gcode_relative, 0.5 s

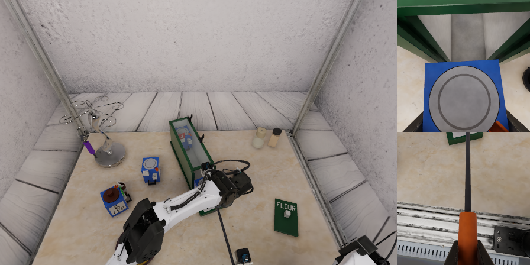R 22 -122 168, 55 7 -83, 10 -99 -2, 20. L 335 -62 101, 55 21 -81, 33 -94 -2, 71. Camera -75 5 863, 69 -4 -72, -4 -100 2

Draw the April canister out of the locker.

T1 G91 G1 X16.3 Y5.7 Z1.4 A-0.1 B-0.8 C2.0 S0.0
T2 G91 G1 X-19.0 Y86.4 Z14.1 A-1.0 B-3.0 C-18.5 S29.7
